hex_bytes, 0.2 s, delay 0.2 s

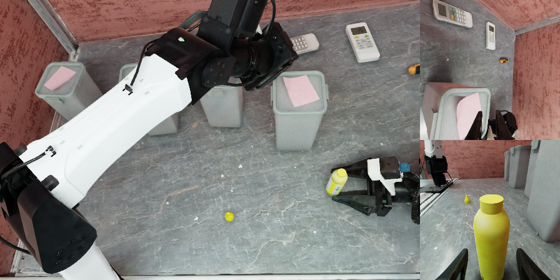R 163 661 228, -98 8 16, 16 1 99, 56. L 69 447 394, 62 63 47, 70 -71 4, 13. Camera 697, -14 87 47, 99 16 0

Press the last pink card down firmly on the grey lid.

80080080080080080063C7ED7B48748517BD7C2DAD
